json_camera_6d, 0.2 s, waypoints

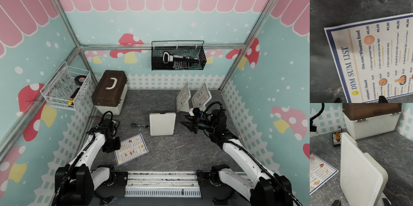R 168 99 744, -86 -18 48, 46 -68 56, 38. L -245 292 809, 10 61 79, 95 -28 9, 33. Camera 881, 0 -62 -78
{"right": {"position": [0.168, 0.099, 0.744], "rotation": [-0.227, -0.706, -0.670, 0.464, -0.684, 0.563], "gripper": 0.038}, "left": {"position": [-0.245, 0.292, 0.809], "rotation": [-0.279, -0.741, 0.611, 0.955, -0.283, 0.093], "gripper": 0.033}}

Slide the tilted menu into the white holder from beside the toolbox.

{"right": {"position": [0.168, 0.099, 0.744], "rotation": [-0.228, -0.706, -0.670, 0.464, -0.684, 0.563], "gripper": 0.037}, "left": {"position": [-0.261, 0.310, 0.807], "rotation": [-0.425, -0.694, 0.581, 0.905, -0.319, 0.281], "gripper": 0.033}}
